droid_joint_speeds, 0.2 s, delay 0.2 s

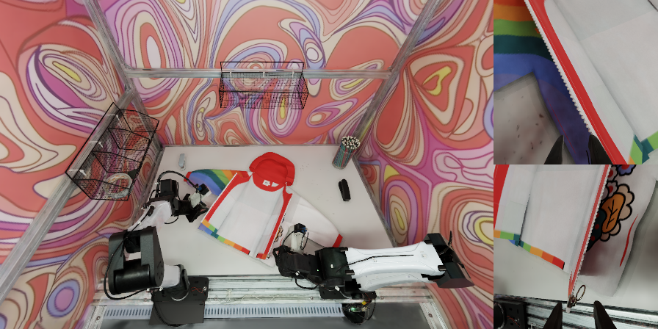R joints 88 62 39 -36 29 95, 92 -50 127, 51 42 -75, -12 -83 -54, 25. L joints 8 81 42 -31 40 56, 290 239 91, 36 -60 -71, -82 -57 6, 20. Camera -126 66 878, 64 -1 -77, -1 -100 0

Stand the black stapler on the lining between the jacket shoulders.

[-0.82, -0.33, -0.14, -0.02, -0.38, -0.84, 0.66, -0.08, 0.09, 0.31, -0.32, -0.38, -0.24, 0.79]
